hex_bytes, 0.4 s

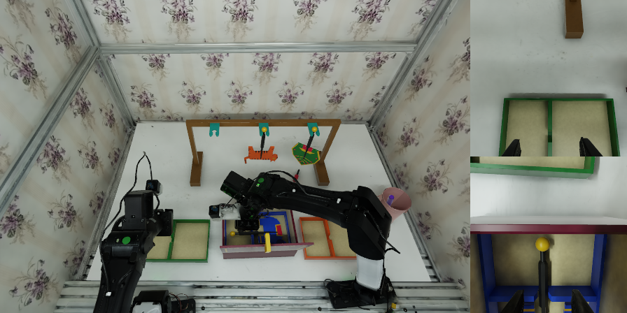R 15 798 340, -24 97 1, -3 -2 100, 38. L -222 712 327, 0 78 63, 100 0 0, 46. Camera 891, 0 79 61, 100 0 0

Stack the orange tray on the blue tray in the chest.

5B28006BB7B47A6B3C9A1800800800800800800855
